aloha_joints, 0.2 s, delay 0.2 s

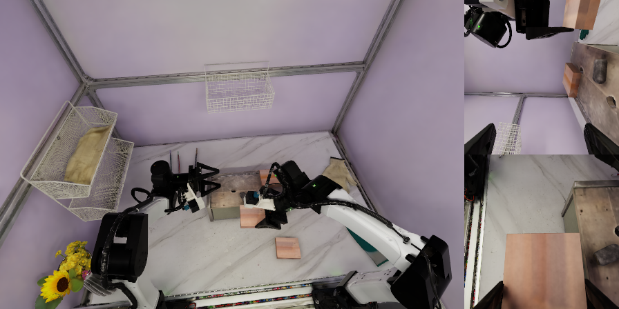R joints 32 83 71 -51 -32 -47, 236 -40 203, 3 66 -75, 100 -4 1, 72. L joints -8 105 56 51 83 87, 361 89 240, -1 -100 0, -2 0 -100, 80. Camera -50 55 882, 63 -4 -78, -8 -100 -2
[-0.133, 1.828, 0.970, 0.888, 1.445, 1.518, 0.87, 0.558, 1.453, 1.244, -0.888, -0.553, -0.829, 0.79]

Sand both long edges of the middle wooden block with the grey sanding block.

[-0.214, 1.818, 0.967, 0.880, 1.443, 1.518, 0.88, 0.514, 1.524, 1.495, -1.055, -0.499, -0.741, 0.34]
